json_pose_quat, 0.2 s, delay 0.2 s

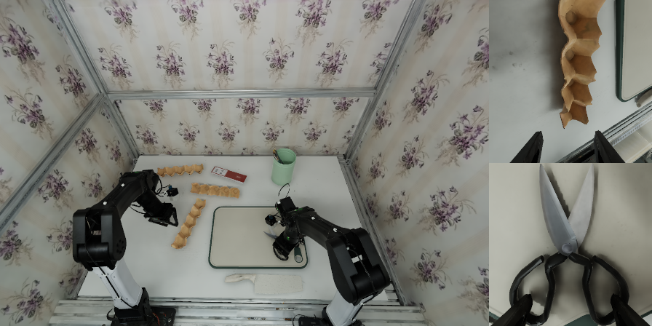R 272 -179 27, 6 6 -100, 75 -66 0, 75. L 303 278 101, -13 -36 -92, -21 -90 38, 48. Camera -108 -53 916, 67 6 -74, 6 -100 -2
{"right": {"position": [0.272, -0.179, 0.027], "rotation": [0.016, -0.911, -0.411, -0.038], "gripper": 0.075}, "left": {"position": [0.303, 0.278, 0.101], "rotation": [0.192, 0.974, -0.115, -0.043], "gripper": 0.048}}

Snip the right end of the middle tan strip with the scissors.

{"right": {"rotation": [0.016, -0.911, -0.411, -0.037], "gripper": 0.074}, "left": {"position": [0.293, 0.287, 0.076], "rotation": [0.384, 0.916, -0.109, -0.035], "gripper": 0.052}}
